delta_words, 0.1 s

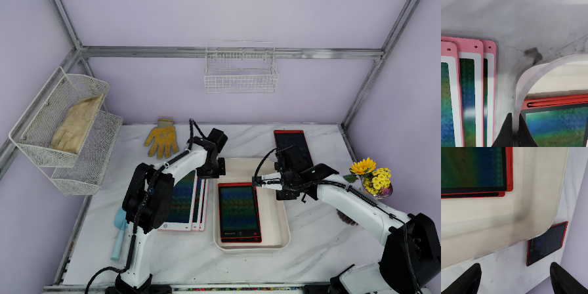R 214 748 464, -8 85 53, -3 -53 85, 72. L -16 826 536, 13 97 23, 99 -13 2, 4. Camera 895, 1 77 63, 100 -1 0

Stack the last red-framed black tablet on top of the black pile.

R left 17 down 2 near 38 tipnear 8 cw 2 tipright 2 open 1 L right 0 tipaway 0 close 4
